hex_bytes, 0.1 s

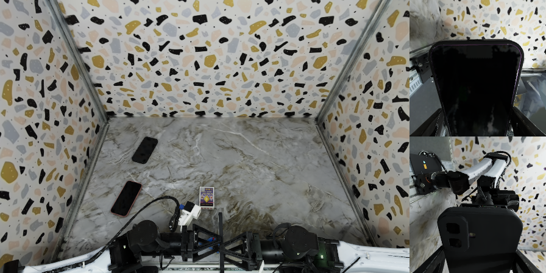R 62 650 160, -100 10 0, -10 -100 0, 74. L 37 651 181, 100 1 1, 1 -100 0, 74. Camera 889, 1 76 65, 100 -1 0

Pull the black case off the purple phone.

8008008008008008006C0800800800800800800756
